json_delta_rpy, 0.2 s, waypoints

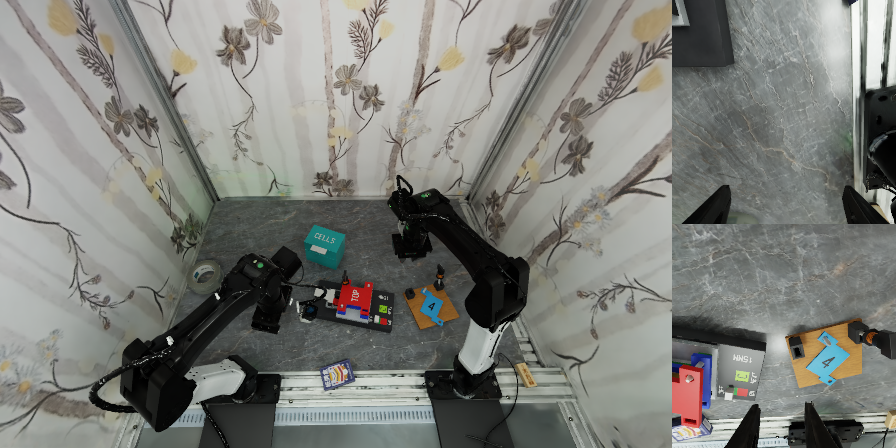R 313 -174 191, 0 -6 -100, 3 -100 6, 31. L 153 211 159, -1 2 -100, -98 21 1, 80. Camera -130 52 908, 63 -1 -78, -2 -100 0

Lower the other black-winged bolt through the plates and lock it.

{"right": {"position": {"x": -0.1, "y": -41.2, "z": -1.9}, "rotation": {"roll": 1.4, "pitch": 4.3, "yaw": 7.5}, "grip": 0.33}, "left": {"position": {"x": -0.4, "y": -0.3, "z": -0.4}, "rotation": {"roll": -0.2, "pitch": -0.3, "yaw": 0.6}}}
